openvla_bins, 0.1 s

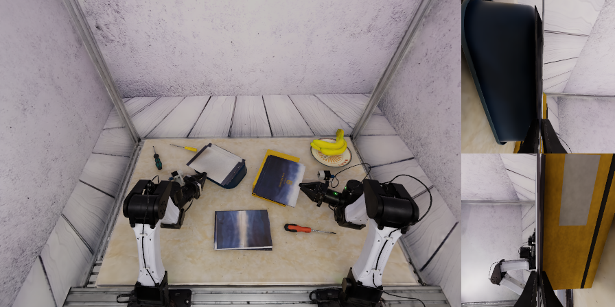R 289 134 926, -88 -31 35, 6 67 74, 2. L -115 95 991, 56 -57 60, 3 -71 -70, 2. Camera 880, -2 -66 -75

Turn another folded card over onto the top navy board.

128 128 128 129 128 128 0 128 128 128 128 128 128 0
